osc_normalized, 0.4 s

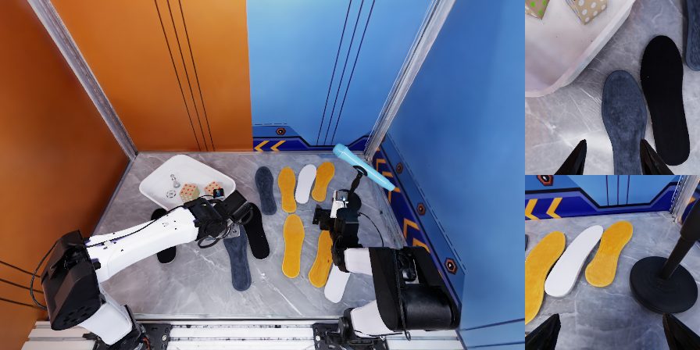R 381 -313 81, 91 -8 -41, -9 -100 -1, 92. L 287 63 118, 44 5 -90, 14 -99 1, 52. Camera -61 -64 788, 65 0 -76, 0 -100 -1

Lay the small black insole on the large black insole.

[0.000, 0.000, 0.000, 0.000, 0.000, 0.000, -1.00, -0.060, -0.076, -0.012, 0.002, -0.008, 0.038, -0.14]
